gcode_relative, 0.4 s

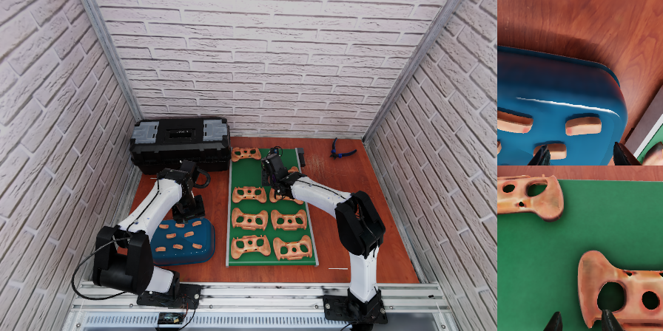R 464 -18 96, 71 10 -70, 13 -99 -1, 30. L 232 259 111, -2 -9 -100, 36 -93 7, 45. Camera -110 72 900, 60 1 -80, 6 -100 4

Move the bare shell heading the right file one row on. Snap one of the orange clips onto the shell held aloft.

T1 G91 G1 X0.1 Y0.4 Z0.5 A0.0 B0.0 C0.0 S29.5
T2 G91 G1 X-0.1 Y-0.1 Z-0.6 A0.0 B0.0 C0.0 S43.6
